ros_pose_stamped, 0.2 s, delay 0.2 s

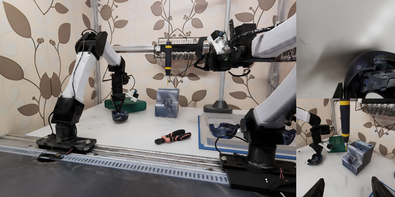R 273 -153 288, 68 72 -14, 72 -69 -2, 67. L 369 265 49, -16 -9 -98, -83 -52 19, 5. Camera -508 -114 287, 96 23 -18, 24 -97 0
right_pose: {position: {x: 0.2735, y: -0.1531, z: 0.2882}, orientation: {x: -0.696, y: -0.292, z: -0.601, w: 0.264}}
right_gripper: {position: 0.0669}
left_pose: {position: {x: 0.3690, y: 0.2648, z: 0.0488}, orientation: {x: 0.871, y: -0.483, z: -0.049, w: 0.079}}
left_gripper: {position: 0.0047}

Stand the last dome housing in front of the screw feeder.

right_pose: {position: {x: 0.2734, y: -0.1530, z: 0.2881}, orientation: {x: -0.696, y: -0.292, z: -0.601, w: 0.264}}
right_gripper: {position: 0.0663}
left_pose: {position: {x: 0.3696, y: 0.2652, z: 0.0763}, orientation: {x: 0.871, y: -0.483, z: -0.045, w: 0.078}}
left_gripper: {position: 0.0000}
